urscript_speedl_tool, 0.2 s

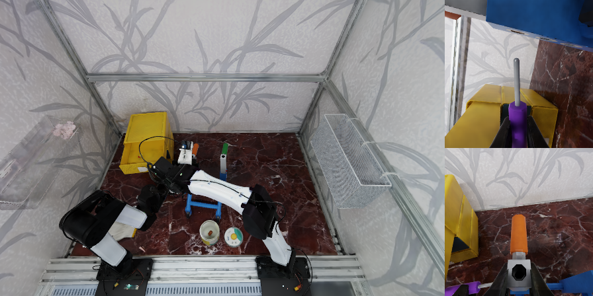R -123 660 482, 15 43 89, 99 0 -16, 22. L -222 764 483, 26 9 96, 21 97 -15, 16. Camera 903, 1 77 64, 100 -1 0

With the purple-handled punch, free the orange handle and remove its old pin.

speedl(in_tool([0.000, 0.000, 0.000, 0.00, 0.00, 0.00]), a=5) # right
rq_move(210) # right
speedl(in_tool([0.021, 0.007, 0.002, -0.01, -0.04, 0.01]), a=5) # left
rq_move(255) # left
